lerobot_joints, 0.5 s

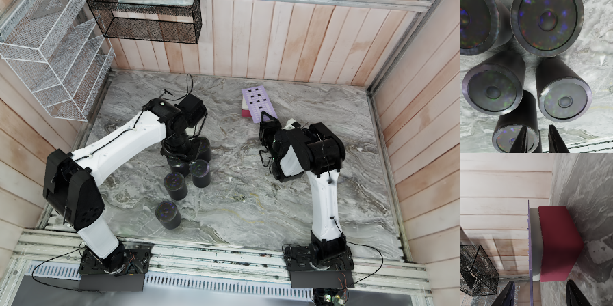R joints 16 132 45 82 1 90, 493 -170 51, 97 24 -9, -9 -2 -100, 45. L joints -37 101 88 -72 1 -23, 271 93 139, 6 -6 -100, -25 -97 5, 19. Camera -120 -24 871, 49 -2 -87, -2 -100 1
{"right_j1.pos": 16.1, "right_j2.pos": 132.1, "right_j3.pos": 45.2, "right_j4.pos": 82.0, "right_j5.pos": 1.2, "right_j6.pos": 89.6, "right_grip.pos": 48, "left_j1.pos": -37.3, "left_j2.pos": 101.1, "left_j3.pos": 87.8, "left_j4.pos": -72.1, "left_j5.pos": 0.9, "left_j6.pos": -22.9, "left_grip.pos": 20}

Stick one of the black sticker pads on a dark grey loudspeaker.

{"right_j1.pos": 15.9, "right_j2.pos": 132.2, "right_j3.pos": 46.5, "right_j4.pos": 82.5, "right_j5.pos": 0.5, "right_j6.pos": 89.4, "right_grip.pos": 47, "left_j1.pos": -37.3, "left_j2.pos": 101.1, "left_j3.pos": 87.8, "left_j4.pos": -72.1, "left_j5.pos": 0.9, "left_j6.pos": -22.9, "left_grip.pos": 20}
